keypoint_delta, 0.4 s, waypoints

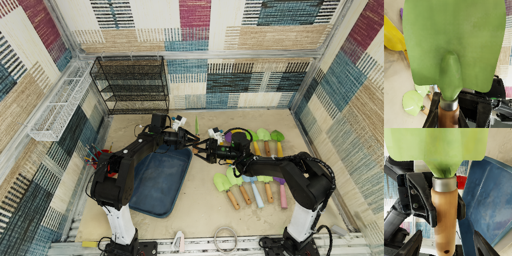R 12 697 460, -98 9 18, 11 99 9, 64. L 9 690 503, 96 26 7, 27 -95 -14, 22. Camera 876, -1 77 64, 100 1 0

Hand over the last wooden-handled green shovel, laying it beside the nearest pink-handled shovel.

R500500500505541503495459497 L500501501494523504506481497
